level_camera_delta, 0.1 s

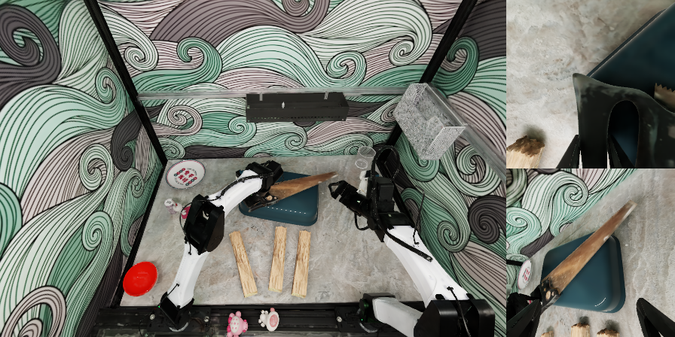R 291 686 492, -27 54 80, 76 62 -16, 93. L -39 800 542, -28 92 28, 81 6 59, 28. Camera 897, -2 74 67, 100 3 0

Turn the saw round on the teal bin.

R500500500 L483488498508492504472
